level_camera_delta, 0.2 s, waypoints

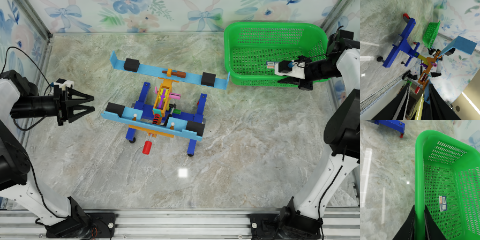R 341 735 464, -58 77 25, 5 -28 96, 15. L -271 651 330, 93 31 22, 19 -89 42, 38. Camera 844, -1 92 39, 100 1 0

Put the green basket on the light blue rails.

R470430490507500502485 L500500500499500499499
